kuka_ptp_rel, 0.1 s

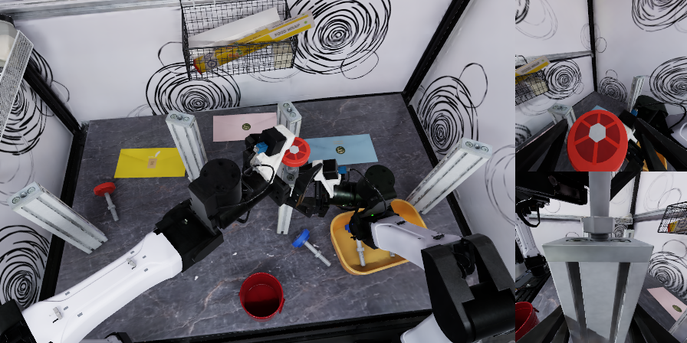R joints 15 100 43 62 -68 5, 336 -55 236, 12 99 4, 99 -12 1, 61. L joints -48 86 71 12 2 1, 335 -66 376, 65 -76 -5, -76 -65 -1, 92. Camera 15 4 865, 50 1 -87, -1 -100 -1

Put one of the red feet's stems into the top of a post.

R: GRIP(39.0)
L: PTP_REL {A1 -2.13, A2 0.75, A3 0.62, A4 0.08, A5 -6.48, A6 0.08}
L: GRIP(92.8)
